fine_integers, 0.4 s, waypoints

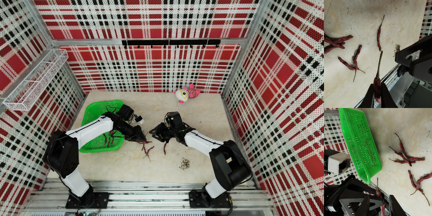R 302 -17 140, 23 82 -53, -26 -47 -84, 26. L 275 35 124, -12 -67 -73, -15 -71 69, 8. Camera -127 -70 878, 64 0 -77, 0 -100 0
30250,-1671,14027,-20867,4224,-896,2640,27519,3476,12400,23749,-2393,-764,835

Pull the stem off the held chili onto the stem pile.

30875,1124,12674,-21087,4241,-62,2638,27519,3476,12400,23749,-2393,-764,544
